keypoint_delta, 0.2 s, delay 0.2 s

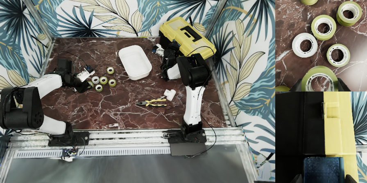R 233 713 701, 38 7 92, 9 -99 4, 57. L -281 784 467, 37 85 38, 68 3 -74, 47. Camera 842, 1 88 47, 100 -1 0

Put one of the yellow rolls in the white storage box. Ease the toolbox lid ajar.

R496486501507490498506511497 L533443531491499508506500491
